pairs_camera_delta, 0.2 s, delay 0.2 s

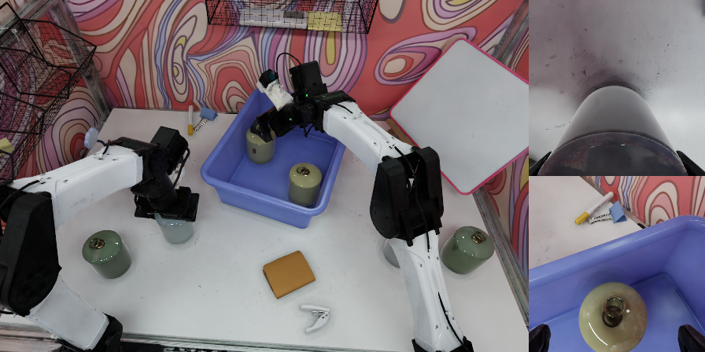R 10 -145 878, -56 -2 83, 70 -55 46, 93. L -210 92 783, 1 51 86, 99 8 -6, 80. Camera 736, 0 -64 -77

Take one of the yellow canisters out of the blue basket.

R: position x=+1 y=-1 z=+1 rotation rx=+0.0 ry=+0.2 rz=+0.1 grip=+1 | L: position x=+0 y=+7 z=+9 rotation rx=-0.1 ry=+0.5 rz=+0.3 grip=-14
